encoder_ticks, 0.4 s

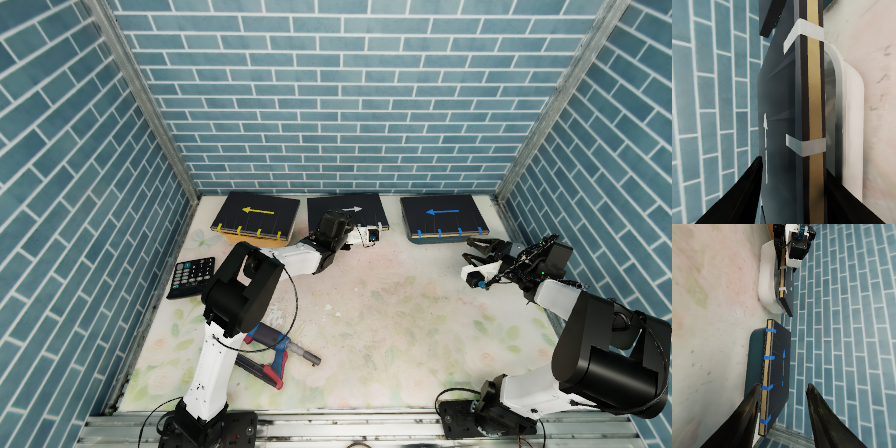R joints -29 87 39 10 -62 -116, 364 -340 154, 76 59 -29, 32 6 95, 48. L joints -35 129 84 18 -9 71, 516 -30 94, 81 -37 -45, -49 -3 -87, 48. Camera -74 39 800, 64 -3 -77, -5 -100 1
1712,3033,2491,2161,1344,726,48,1648,3519,3007,2253,1941,2860,48

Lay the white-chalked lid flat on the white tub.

1712,3033,2491,2161,1344,726,48,1618,3408,2907,2188,1925,2814,48
